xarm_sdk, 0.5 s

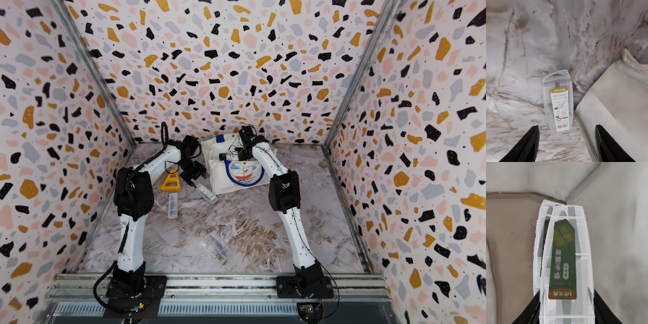R 516 -36 93, 22 46 -86, 93 17 32, 40. L 423 128 79, 4 -25 -97, 73 -65 20, 56. Camera -148 -63 884, 65 -1 -76, 0 -100 2
right.set_servo_cartesian([516.3, -36.3, 92.9, 159.5, -23.1, 108.5])
right.set_gripper_position(378)
left.set_servo_cartesian([422.8, 128.5, 79.0, 168.4, 9.0, 46.6])
left.set_gripper_position(527)

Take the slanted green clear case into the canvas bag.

right.set_servo_cartesian([515.5, -35.3, 69.3, 162.0, -22.7, 107.0])
right.set_gripper_position(313)
left.set_gripper_position(520)
